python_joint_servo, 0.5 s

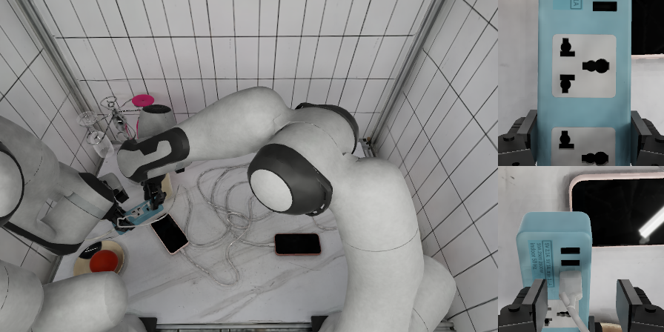R joints 37 34 16 -100 15 134 47, 374 266 129, -23 26 -94, -78 -62 3, 42. L joints 16 -7 -10 -168 -52 162 63, 331 349 79, 15 -21 -97, -79 -61 1, 48. Camera -111 -49 892, 63 0 -78, -1 -100 -1
right.servo_j([0.650, 0.585, 0.288, -1.745, 0.267, 2.347, 0.825])
right.gripper.move(0.042)
left.servo_j([0.283, -0.127, -0.177, -2.939, -0.906, 2.831, 1.099])
left.gripper.move(0.048)

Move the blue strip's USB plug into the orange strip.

right.servo_j([0.670, 0.611, 0.281, -1.747, 0.254, 2.400, 0.839])
left.servo_j([0.283, -0.127, -0.177, -2.938, -0.906, 2.833, 1.098])
left.gripper.move(0.008)
